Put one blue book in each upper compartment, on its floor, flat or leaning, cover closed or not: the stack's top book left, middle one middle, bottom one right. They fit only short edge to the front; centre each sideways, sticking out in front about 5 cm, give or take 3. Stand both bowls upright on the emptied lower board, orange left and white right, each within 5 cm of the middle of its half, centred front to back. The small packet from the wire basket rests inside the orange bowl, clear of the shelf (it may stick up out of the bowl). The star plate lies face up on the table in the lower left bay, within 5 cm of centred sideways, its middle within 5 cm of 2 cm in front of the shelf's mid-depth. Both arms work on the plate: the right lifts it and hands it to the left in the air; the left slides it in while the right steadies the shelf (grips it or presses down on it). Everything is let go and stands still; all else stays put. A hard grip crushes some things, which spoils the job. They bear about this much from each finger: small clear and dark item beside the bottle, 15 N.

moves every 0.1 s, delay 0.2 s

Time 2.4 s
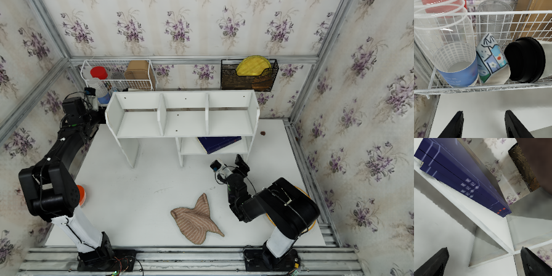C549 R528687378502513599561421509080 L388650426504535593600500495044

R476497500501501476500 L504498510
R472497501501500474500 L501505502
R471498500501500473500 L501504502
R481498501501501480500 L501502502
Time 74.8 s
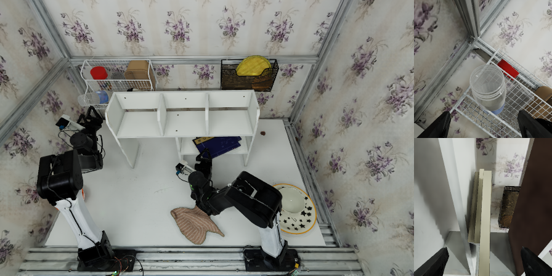C549 R501680380517503598498400503080 L368651421473466590579438500073

L503480498508499502500
L504479498508500502500
L504480498508500502500
L504482498507500502500
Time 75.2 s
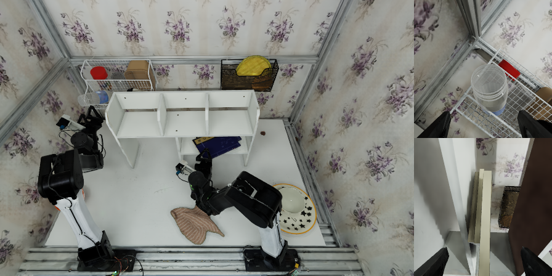C549 R501680380517503598498400503080 L367652421472466590578438501073

L502488498505500501500
L500495499
hold
hold
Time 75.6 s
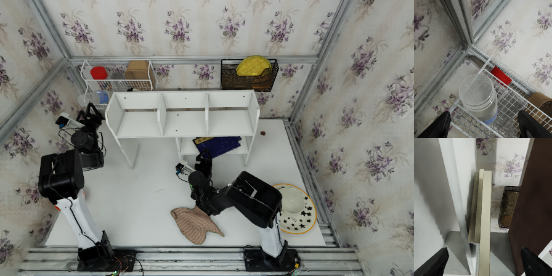C549 R501680380517503598498400503080 L369646421473460587579439496073

L500502501
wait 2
L496502509501502496500
L493503517502504491500
L494504516501504492500
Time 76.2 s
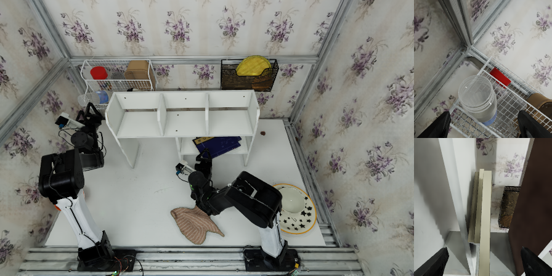C549 R501680380517503598498400503080 L368646421473459587579439496073

L493505515500504493500
L494503514500503494500
L494502512500502495500
L494502511498501497500
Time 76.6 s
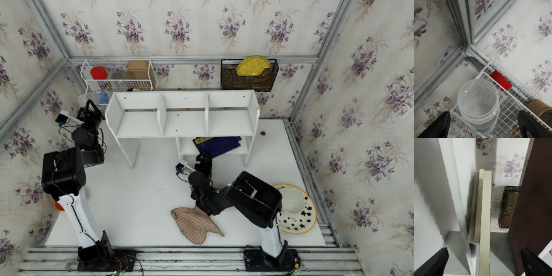C549 R501680380517503598498400503080 L367646425473458586575435491073

L495503510497501498500
L495502511
L495504508
L494503509497500499500
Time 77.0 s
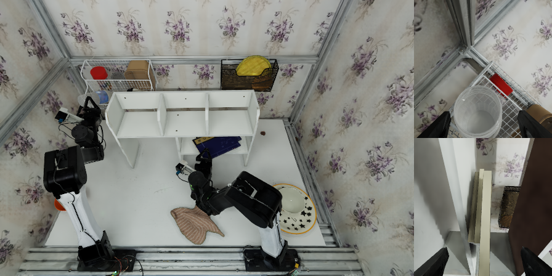C549 R501680380517503598498400503080 L366644429473456586573433489073

L494501512
L495501510
L496503506
L497505504
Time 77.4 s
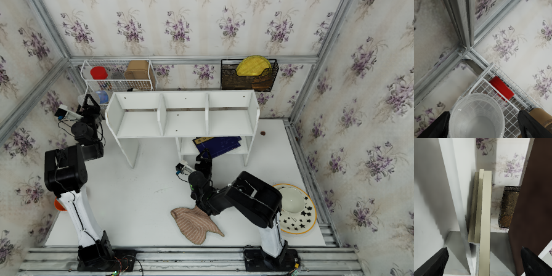C549 R501680380517503598498400503080 L365642432473456586573432488073

L497505504
L498505504
L497505504
L498505504
L499504504
L500504504
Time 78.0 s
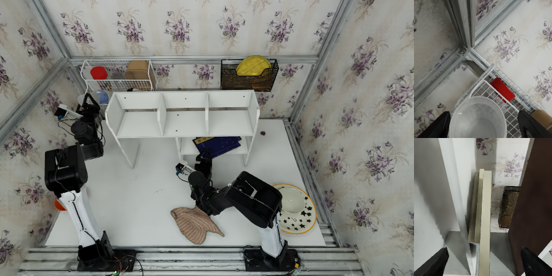C549 R501680380517503598498400503080 L365642432472457586572432489073

L501504504
L502504502
L502503500
L502503500
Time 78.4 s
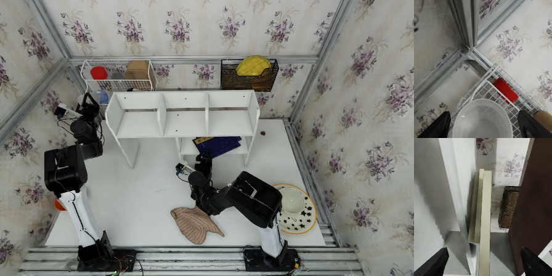C549 R501680380517503598498400503080 L364643433472459587572431491073

L502502500
L502502500
L502502500
L502502500
L501502500
L501502499
L502502500
L502502500
L501502500
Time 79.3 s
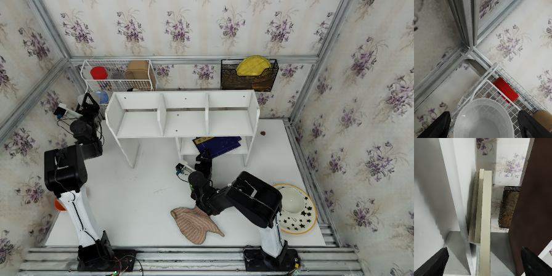C549 R501680380517503598497400503080 L364643433472459587572432490073

L501502500501500500493
L501502500500500500493
L502501500500500500486
L503499500501500500486
L503497500501500500486
L504497501501501500486
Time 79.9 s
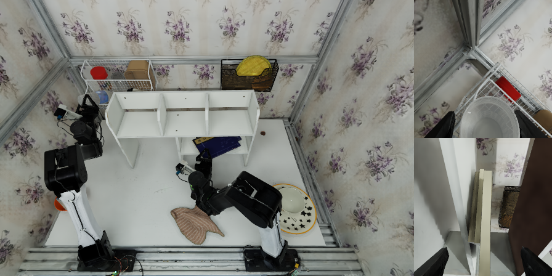C549 R501680380517503598497400503080 L363644433472459587572431491060

L504497501500501500486
L504497501500501500486
L504497502500501500493
L504497502500501500493
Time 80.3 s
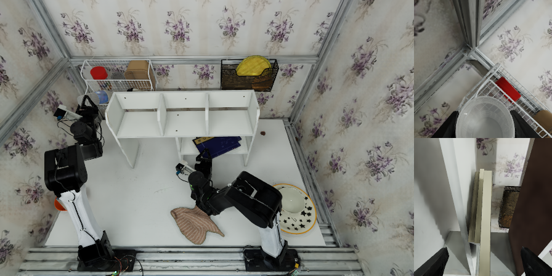C549 R501680380517503598497400503080 L363644433471458586572431491054

L503498502500501500493
L503497501
L503496502496502502490
L504495502491503504490
L504491501488504506490
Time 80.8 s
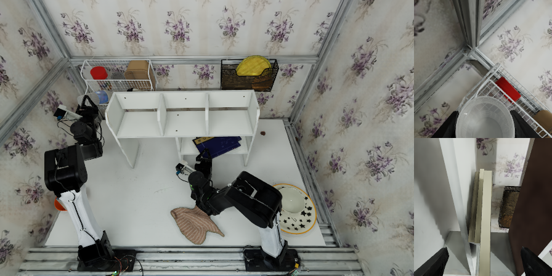C549 R501680380517503598497400503080 L363644433471458586572431491054

L503487499485505508490
L505484500484505512490
L505482500483505514490
L506481501483504516490
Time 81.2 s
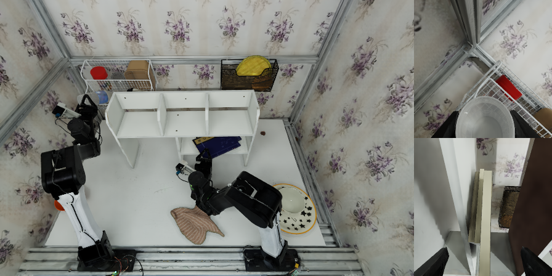C549 R501680380517503598497400503080 L363643433473465590573432495054

L505481502484504516490
L500484501485501515490
L496485499485499515490
L494487499485498514490
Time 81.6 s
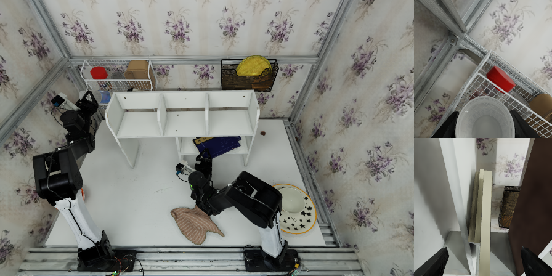C549 R501680380517503598497400503080 L368639434485476596581441498053

L494489499485497514490
L494491500485497514490
L494492501485497515490
L494493501484497515490
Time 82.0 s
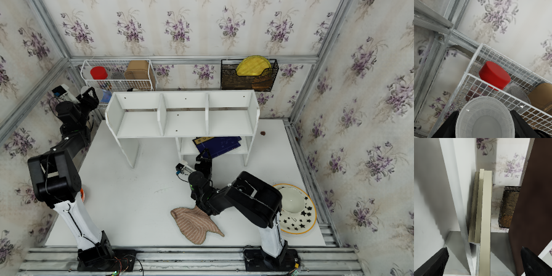C549 R501680380517503598497400503080 L371635436492486599587451501053

L494494500484496515490
L494495500484496514490
L494496500485496514490
L493497500486496514490
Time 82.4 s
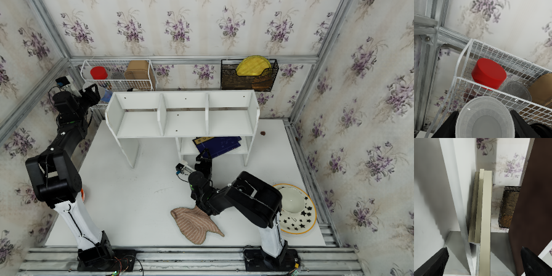C549 R501680380517503598497400503080 L374633439496498600593463503053

L492498501487496514490
L491500503488496514490
L490501505488495513490
L489499505490495513490
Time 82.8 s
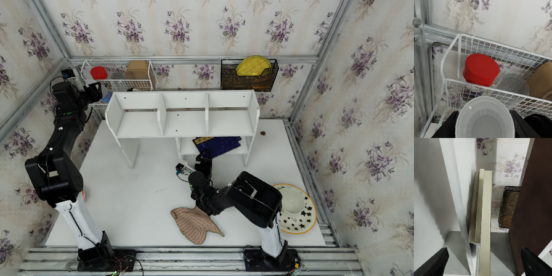C549 R501680380517503598497400503080 L377631440498510600596474504053

L489495505492495514490
L487496504493494513490
L486496504493494512490
L483497501495493510490
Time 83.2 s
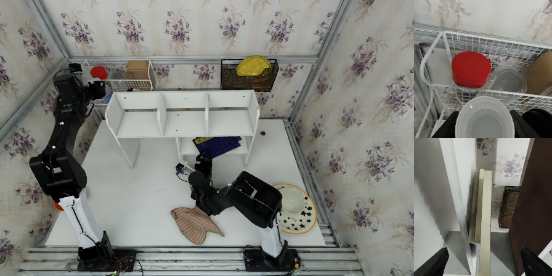C549 R501680380517503598497400503080 L381631442501519598599484502053

L483495501496493510490
L483493502497493510490
L481493502499493508490
L480494500500493506490
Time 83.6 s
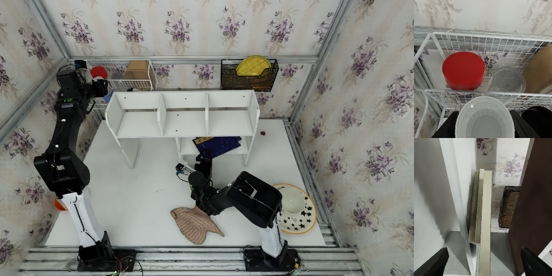C549 R501680380517503598497400503080 L383630444501526597600493501053

L479496498500492505490
L478493498502492504490
L478493498502492504490
L478492499502492504490
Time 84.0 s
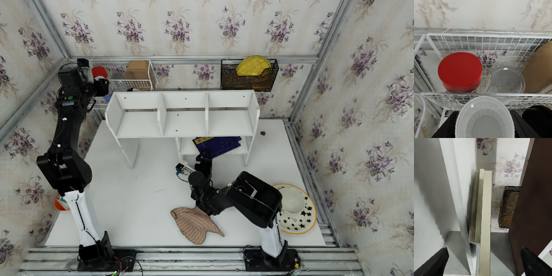C549 R501680380517503598497400503080 L384630445501528596600496500053

L480493499502493503490
L485492499502495502490
L489495498502497501490
L492496499
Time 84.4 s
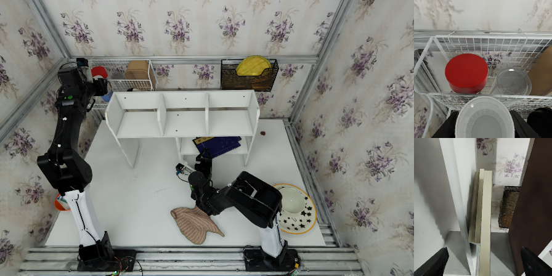C549 R501680380517503598497400503080 L382630445496528596600498504053

L496496500
L501496500
L502497501
L502497500
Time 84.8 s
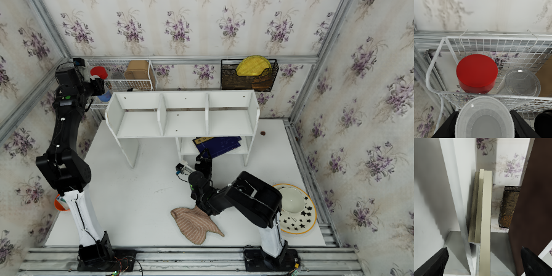C549 R501680380517503598497400503080 L379629445493527596600499507053

L502498500
L502499500
L502500500
hold
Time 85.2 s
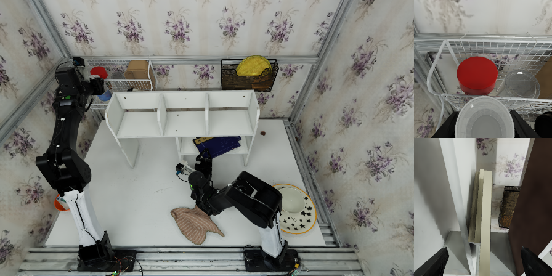C549 R501680380517503598497400503080 L378629445493526596600499507053

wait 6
L500502498502500499490
L498504496503500499490
L499505494503500499490
L499503493
L498506494499499498490
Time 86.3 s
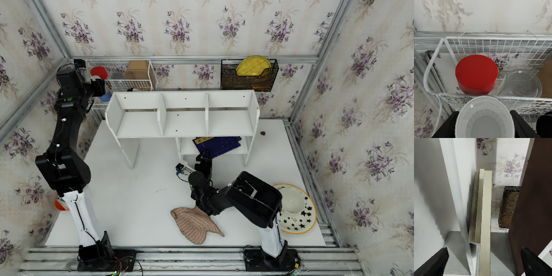C549 R501680380517503598497400503080 L379630445494524597600500507053

L498508495498499498490
L498508495498499498490
L498508495497499498490
L498508495497499497490
